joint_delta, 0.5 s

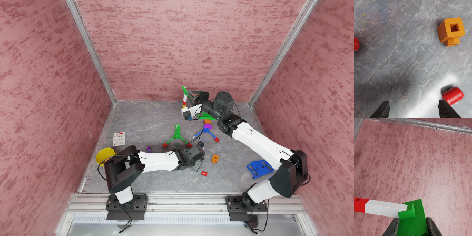R joints 33 89 77 11 -12 -97, 407 2 397, 71 70 -4, -8 13 99, 33. L joints -64 98 56 -15 -7 -23, 204 -51 73, 36 -43 -83, -64 -76 11, 57. Camera -120 75 863, 63 -2 -78, 0 -100 3

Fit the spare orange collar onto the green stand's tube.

R500500500500500500488 L421663643560341411501
